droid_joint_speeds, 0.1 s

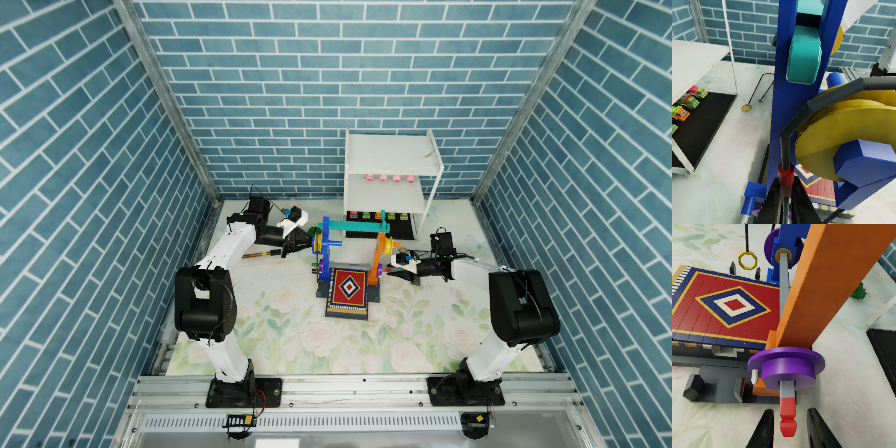R joints 6 99 50 -11 -55 -71, 339 -132 84, 20 85 -49, 96 -9 25, 25. L joints -4 103 82 -52 73 64, 353 117 223, 2 -96 -29, -99 -6 12, 8. Camera -122 58 892, 63 -1 -78, -1 -100 0

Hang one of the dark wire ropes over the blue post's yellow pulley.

[0.00, 0.00, 0.00, -0.01, 0.00, 0.00, 0.77, 0.00, 0.00, 0.00, 0.00, 0.00, 0.00, 1.00]
